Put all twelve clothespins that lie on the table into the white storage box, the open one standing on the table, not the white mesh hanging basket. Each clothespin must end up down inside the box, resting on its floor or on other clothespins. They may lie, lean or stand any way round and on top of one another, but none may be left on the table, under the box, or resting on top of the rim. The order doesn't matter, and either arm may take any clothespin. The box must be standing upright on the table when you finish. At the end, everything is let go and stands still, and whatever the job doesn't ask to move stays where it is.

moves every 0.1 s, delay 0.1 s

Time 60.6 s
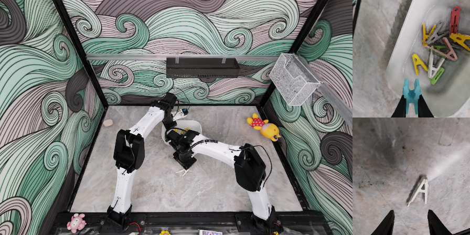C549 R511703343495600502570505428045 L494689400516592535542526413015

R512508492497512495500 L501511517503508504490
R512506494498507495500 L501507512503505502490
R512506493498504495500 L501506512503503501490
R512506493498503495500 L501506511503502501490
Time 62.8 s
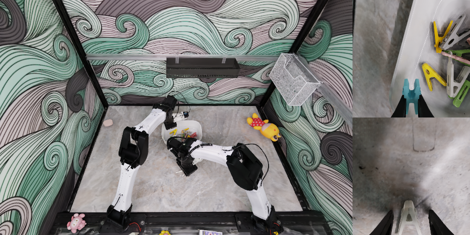C549 R516716340501600498555498417047 L495699409515591539531533411015

R506516495498501497500 L499519496
R504511497498501498488 L499514496497501501514
R501505500499501500488 L498513493496501501500
R501504499499501499480 L497512490495500502521
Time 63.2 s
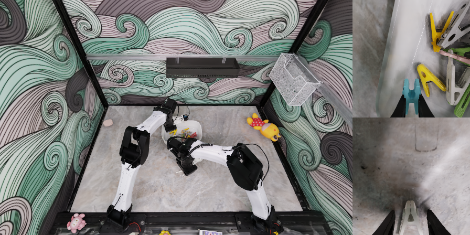C549 R515716341500600500555499416040 L494705408514592536530531410022

R501502497498501499486 L496510487493500502510
R504501494497501498469 L496500486494501502505
R508500492496501496476 L496491487495501501500
R508494493496501496482 L491476484498501500500
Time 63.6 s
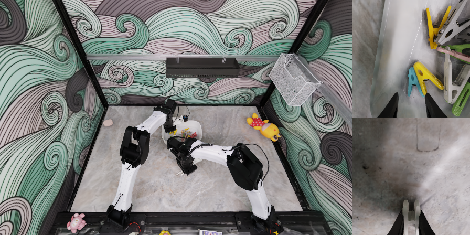C549 R515716341501600500555499416018 L493706406513593534530529409037

R508488495497501496483 L485461482501500499500
R501476508501497499483 L473452468501494498500
R492465522506493504490 L465447456499487497500
R480455544513484511490 L459454447497477494500
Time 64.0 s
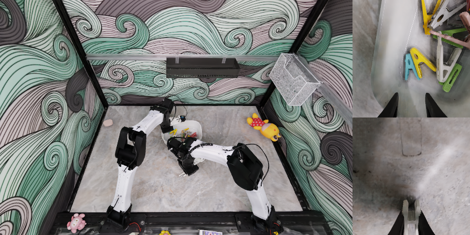C549 R518715339505600496555494416018 L489702402512594532531527409037

R476450560518477514490 L457464444495469493500
R477450569522468514490 L455478440492461491505
R476452572525462513490 L455484439491456490505
R477460572527458510490 L456488440492452489505
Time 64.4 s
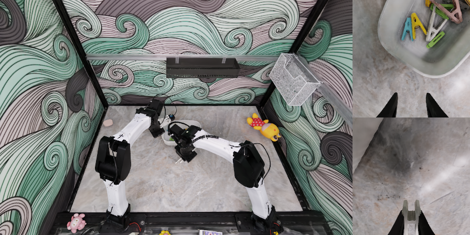C549 R512701356492599511570513430018 L474689385508594532558522422040

R477464572529456508490 L457488440493450489500
R476470574531456505490 L457491442495450489500
R476473576532457503490 L457493443496451489500
R477478572531461501490 L461498451498455489500
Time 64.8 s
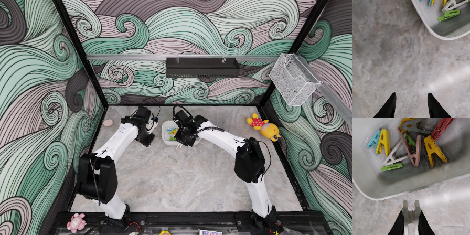C549 R509694373480595525588529461018 L462686370504595530586511451043

R480481567530464500490 L467501459499459490500
R484489550523472500490 L478506468498469493505
R486494537517478500490 L486510473497478495505
R485491525512486502490 L493508481497486497500
